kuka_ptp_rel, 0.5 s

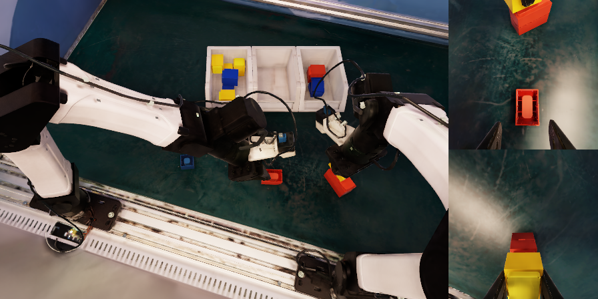R joints 13 84 52 -54 1 -32, 239 -253 75, 5 -1 -100, 70 -72 4, 31. L joints -60 101 55 -4 9 11, 192 -86 69, 17 -62 -77, -96 -26 -1, 48. Camera -87 -78 699, 42 13 -90, 28 -96 -1

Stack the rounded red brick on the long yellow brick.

R: PTP_REL {A1 -1.36, A2 0.79, A3 -0.55, A4 0.25, A5 -0.17, A6 -1.02}
R: GRIP(0.0)
L: PTP_REL {A1 -0.02, A2 0.03, A3 0.02, A4 0.25, A5 -0.19, A6 0.20}
L: GRIP(47.7)
